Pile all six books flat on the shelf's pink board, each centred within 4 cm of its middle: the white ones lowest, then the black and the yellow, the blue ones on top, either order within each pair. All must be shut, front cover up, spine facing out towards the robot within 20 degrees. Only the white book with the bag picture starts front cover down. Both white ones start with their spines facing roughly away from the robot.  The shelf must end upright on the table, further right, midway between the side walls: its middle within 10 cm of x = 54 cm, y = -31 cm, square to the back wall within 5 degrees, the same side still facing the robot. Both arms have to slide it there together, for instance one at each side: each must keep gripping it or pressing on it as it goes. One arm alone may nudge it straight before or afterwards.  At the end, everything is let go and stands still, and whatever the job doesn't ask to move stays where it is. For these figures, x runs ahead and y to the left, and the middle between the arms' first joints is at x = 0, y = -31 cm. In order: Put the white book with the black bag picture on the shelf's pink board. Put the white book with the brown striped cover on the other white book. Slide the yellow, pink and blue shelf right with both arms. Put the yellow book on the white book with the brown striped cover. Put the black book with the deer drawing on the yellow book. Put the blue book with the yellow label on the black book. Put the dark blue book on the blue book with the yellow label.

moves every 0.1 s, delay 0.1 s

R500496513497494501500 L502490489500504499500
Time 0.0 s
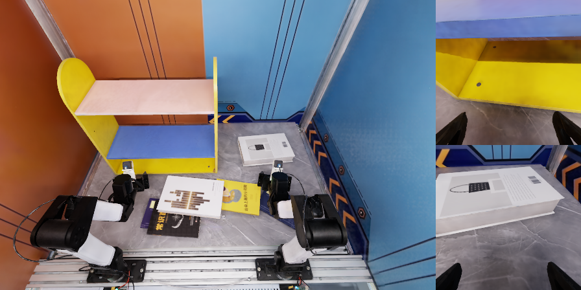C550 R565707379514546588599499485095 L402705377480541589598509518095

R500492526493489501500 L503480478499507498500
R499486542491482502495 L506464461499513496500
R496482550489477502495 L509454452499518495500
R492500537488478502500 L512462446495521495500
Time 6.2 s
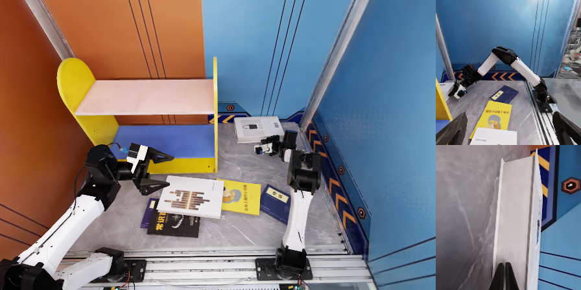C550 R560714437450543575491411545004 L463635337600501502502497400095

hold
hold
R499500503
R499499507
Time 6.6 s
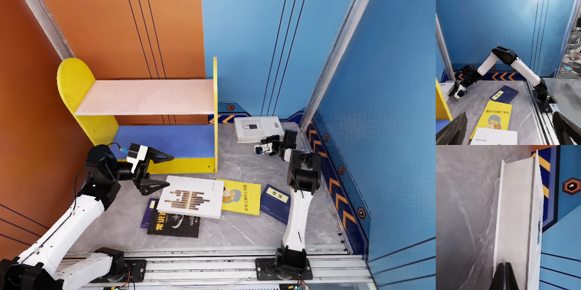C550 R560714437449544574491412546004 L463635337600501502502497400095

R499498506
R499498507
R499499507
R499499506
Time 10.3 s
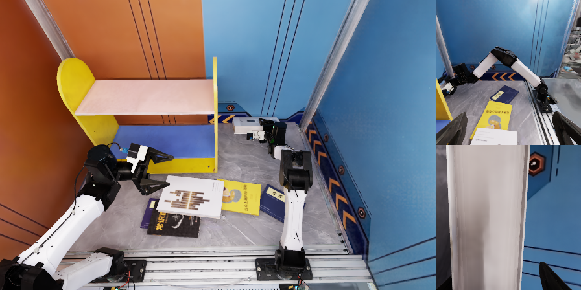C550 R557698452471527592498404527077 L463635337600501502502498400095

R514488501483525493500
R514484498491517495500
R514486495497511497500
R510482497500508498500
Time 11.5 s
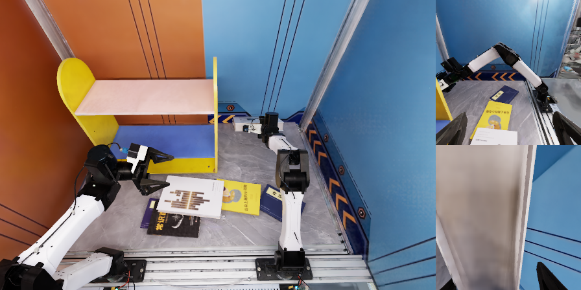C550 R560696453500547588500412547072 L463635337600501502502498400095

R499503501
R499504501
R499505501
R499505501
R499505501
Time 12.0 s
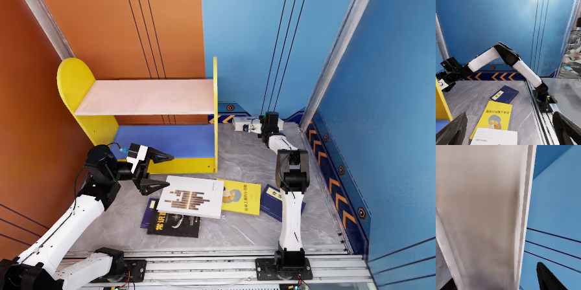C550 R560695453500547588500412547072 L463635337600501502502498400095

R499506500
R499506500
R499507500
R499507500
R499507500
R500506500
R499506500
R499506500
R499509498499500500480
R500510497500500500480
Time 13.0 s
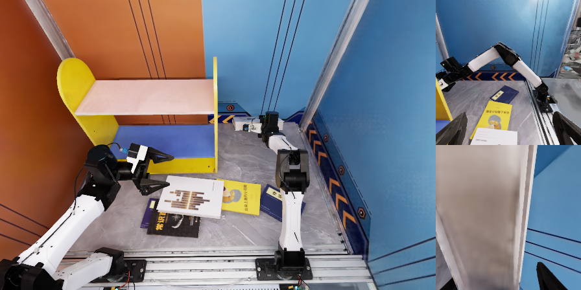C550 R560695453500547588500412547067 L463635336600501502502498400095

R500511496500500500470
R501513495500500500480
R500515493500500500469
R500515493500500500475
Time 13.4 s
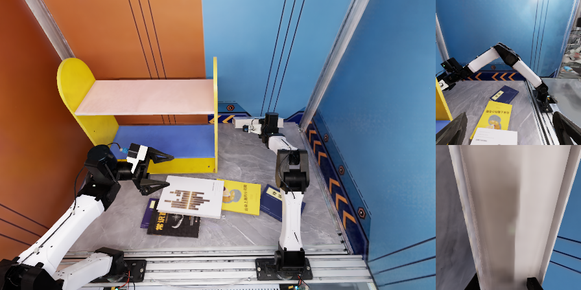C550 R560696453500547588500412547036 L463635336600501502502498400095

R503502483502500500479
R507487474504500499480
R510469457505500500481
R515449447507500501481
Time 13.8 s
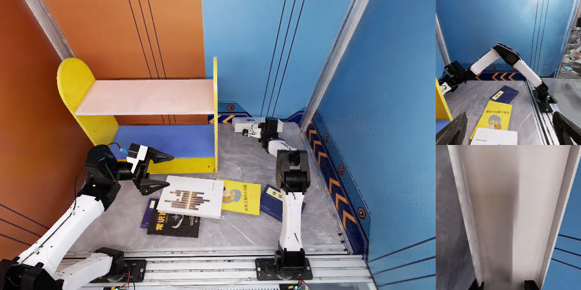C550 R560700448499546589500411546032 L463635336600501502502498400095

R515427441510499508490
R512408442514497515490
R500397436516494526490
R490398427514491535490
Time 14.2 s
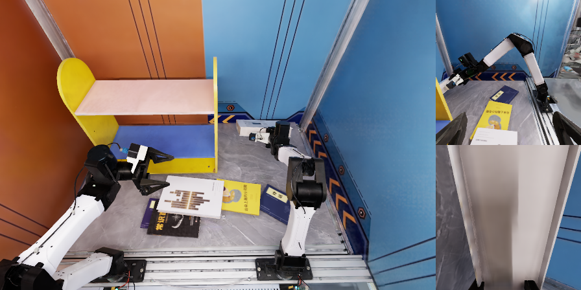C550 R565686430495544589507411545032 L463635336600501502502498400095

R478414415508487540490
R471429408503484543490
R465448401498481543490
R461461397494479543490
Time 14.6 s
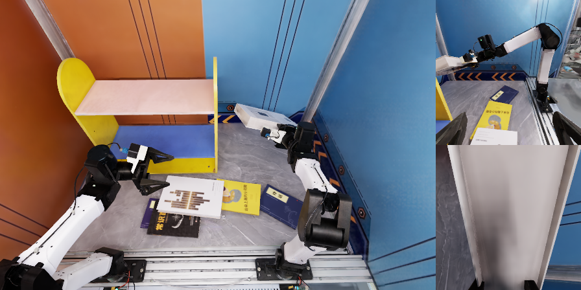C550 R562656405473527593535413535032 L463635336600501502502498400095

R454476395489476542490
R447485395485473541490
R432490403479465541490
R421492411474459540490
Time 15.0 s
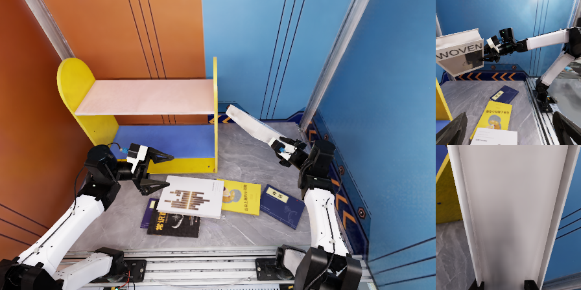C550 R550643374446515583555432548032 L463635336600501502502498400095

R410492427467451538490
R404493438463447534490
R415494447462449526490
R430493452465455518490
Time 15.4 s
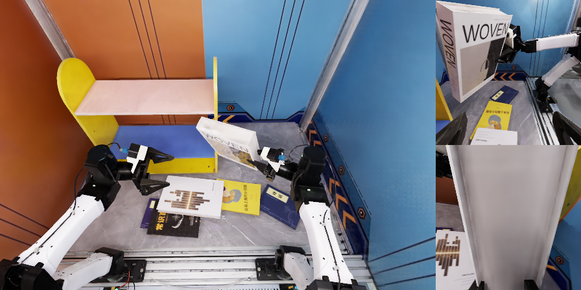C550 R526638354414507550544461581032 L463635336600501502502498400095

R449493460472466510490
R459492465478473506490
R467491476486484503490
R471493486492491502490
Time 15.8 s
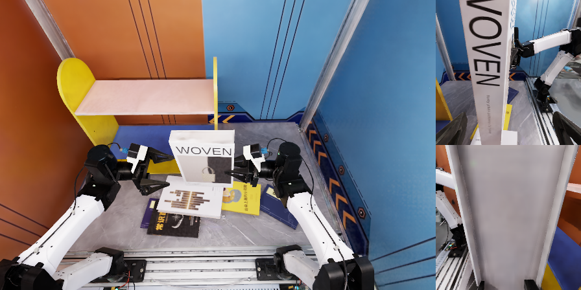C550 R503637340400502505505496600032 L463635336600501502502498400095

R473495494495497501490
R475497500497501500490
R484498504498504500490
R492499506499505500490
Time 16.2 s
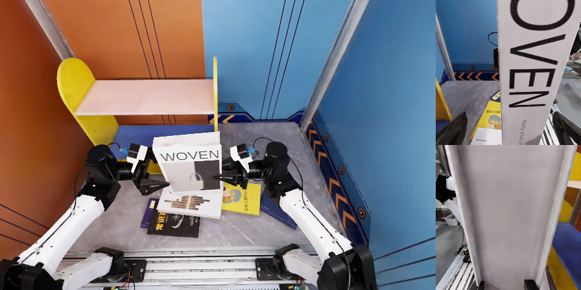C550 R494635335400501495495500600032 L463635336600501502502498400095

R498500506499505500490 L500500500500500500472
R499500504499504500490 L500499500500500500472
R499500503499503500490 L500500500500500500485
R499499502
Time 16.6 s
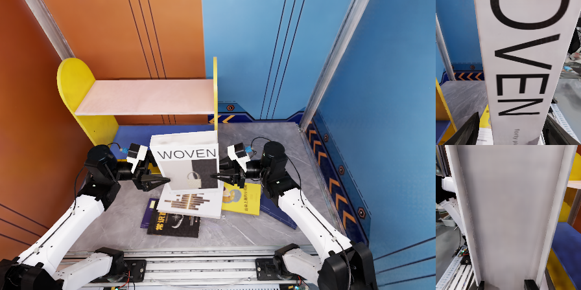C550 R493635336400501497497501600032 L463635336600501502502498400068

hold
hold
L500499500500500500472
L500500500500500500472
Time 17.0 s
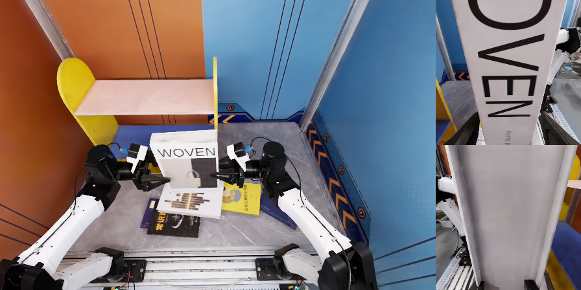C550 R493635337400501499499502600032 L463635336600501502502498400061

R501499498 L500500500500500500485
hold
hold
hold
L500500500500500500472
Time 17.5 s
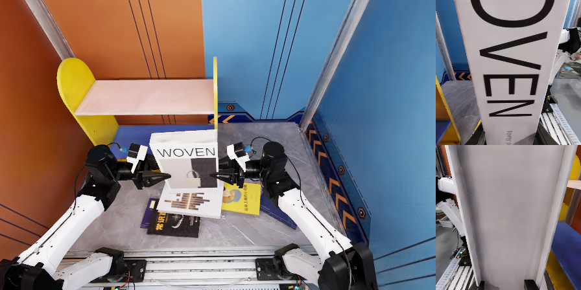C550 R493635337400501499499501600032 L463635337600501502502498400040

L500500500500500500472
R500501500500500500483 L500500500500500500481
R500501500500500500483 L500500501500500500482
R500501501500500500483 L500500501500500500482
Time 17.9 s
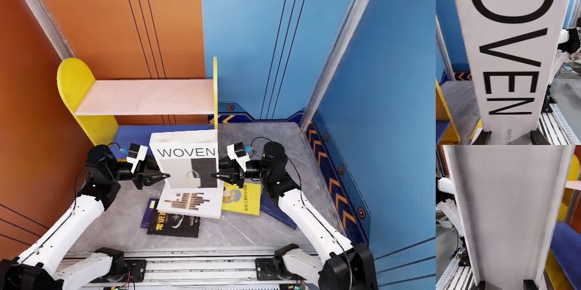C550 R493635337400501499499501600031 L463635336600501502502498400031

R500501500 L500500501500500500482
R500501500
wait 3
R500501500500500500514
R500501500500500500511
R500501500500500500509
hold
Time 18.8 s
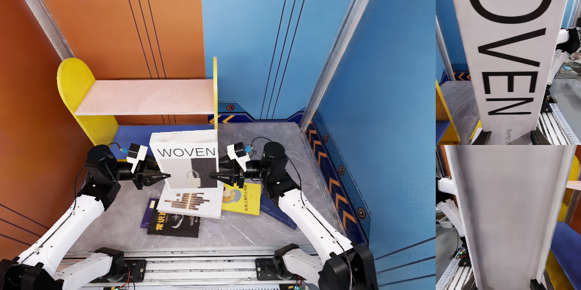C550 R493635337400501499499501600042 L463635336600501502502498400031

hold
R500502501
R500502501499500500529
R500502501499500500529
R500502500499500500516
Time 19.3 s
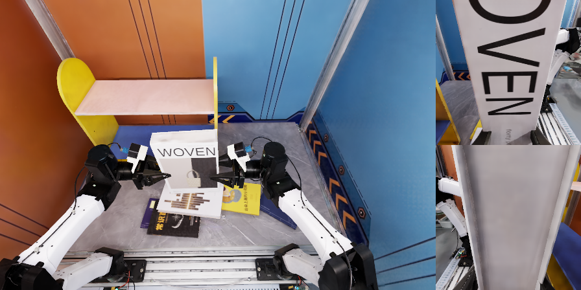C550 R493635337400501499499501600062 L463636337600501502502497400031

R500503500
R500503501
R500503501
R510503500 L497499500
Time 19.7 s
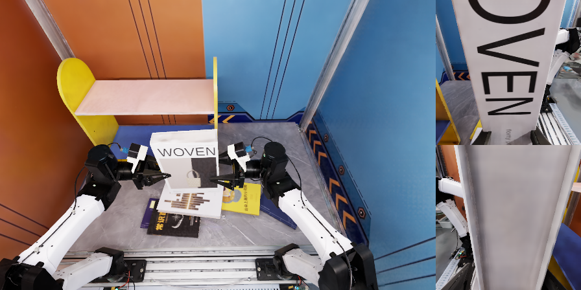C550 R493634337400500499499500600070 L463636337600501502502497400031

R520503500 L494499500
R528502499 L492499499
R531500496 L490499499
R518509495491498499500 L488489501493495499490
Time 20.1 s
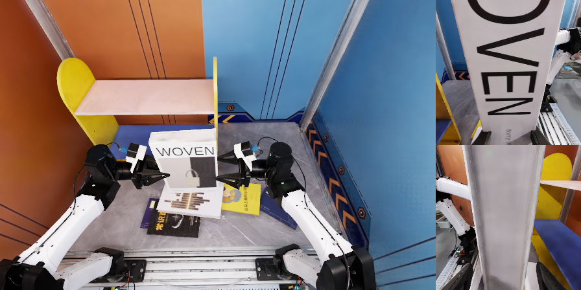C550 R499635339400501502502501600070 L462635337600501502502498400031

R507519497482499499500 L486479504485491499490
R497535501469502498500 L480465505473483498490
R495546505459506498500 L475453506464477496490
R494553507452509497500 L470450500454470491490
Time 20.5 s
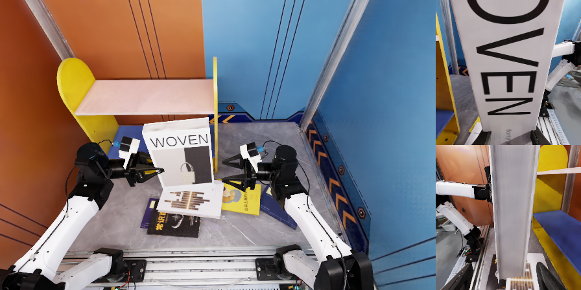C550 R502642339400502504504518598070 L457629338599500512511484402031

R494558508448512497500 L467455495446465486490
R496561507447514496500 L469463499444460479490
R497564505445515496500 L472467506445455474490
R499566502446517496500 L478473522452449469490
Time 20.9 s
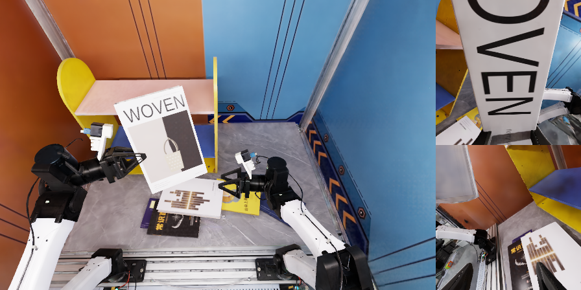C550 R501660340401510512515562577070 L449611335590498544535445425031

R501567499446518496500 L482476534458443467490
R504566495448519496500 L473478534467440461490
R505564493450519496500 L459474531473435456490
R506558492458517496500 L447471526480434452490
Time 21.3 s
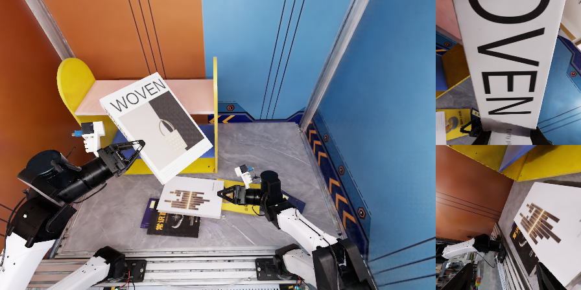C550 R501681338405524519529591529070 L451604337568500573537414465031

R505553493466515497500 L438465519486434447490
R503545498480510498500 L438467535492442453490
R501539501491506500500 L444472552497452461490
R499531505499503501500 L457480566501465473490
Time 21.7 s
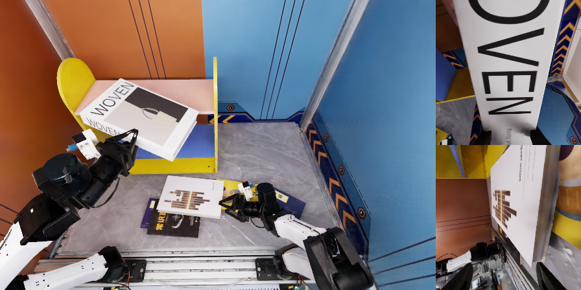C550 R504701334409537521535593489070 L443601345528500596517402494031

R497522506505501502500 L476488567503480483490
R496509508509500503500 L491487562505492489490
R495502508510499503500 L500482559506498491490
R496500507509499502500 L502475556509500492490
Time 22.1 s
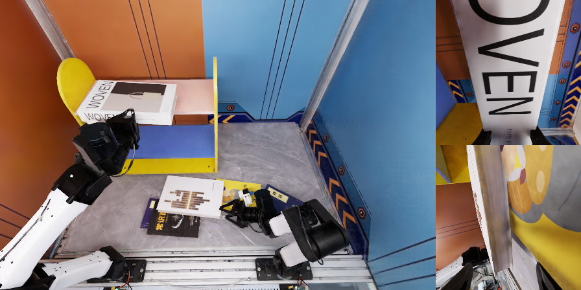C550 R504712334410538522535592483070 L435606371499505600507400505031

R497502505507499501500 L503473557510500492490
R498504503505499500500 L503477552509501494490
R499505502504499500500 L502479546508501495490
R499505501 L501485529505501495490
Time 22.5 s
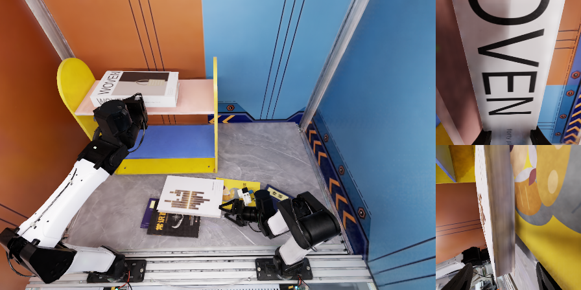C550 R503712335409535523533594488070 L435607391497506600504400506031

R500505500 L500489515502501495490
R501505500 L499494504500501495490
R500506499 L497499500497501496490
R501506499 L497499499498500497490
